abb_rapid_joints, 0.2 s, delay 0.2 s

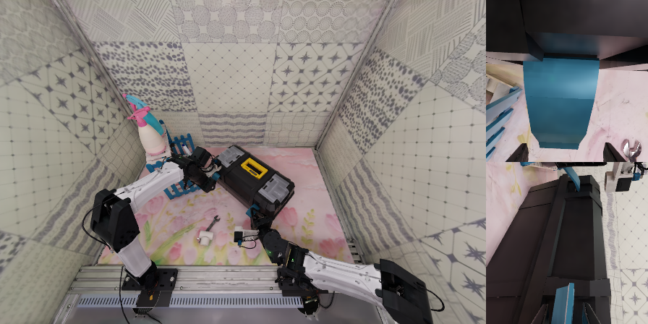R joints 65 50 9 28 39 -72, 213 -106 151, 89 40 -20, 25 -7 97, 24. L joints -28 105 88 -54 2 12, 364 103 126, 24 -20 -95, -65 -76 0, 56. Camera -47 -60 802, 64 -1 -77, 0 -100 0
T_ROB_R: MoveAbsJ [65.0,50.2,8.5,28.0,39.0,-71.9], vmax, fine, tool0;
T_ROB_R: g_MoveTo 24.5;
T_ROB_L: MoveAbsJ [-28.0,105.0,87.9,-54.4,2.5,12.1], vmax, fine, tool0;
T_ROB_L: g_MoveTo 55.8;

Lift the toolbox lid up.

T_ROB_R: g_MoveTo 23.6;
T_ROB_L: MoveAbsJ [-28.8,100.0,85.4,-56.5,0.8,10.2], vmax, fine, tool0;
T_ROB_L: g_MoveTo 56.0;
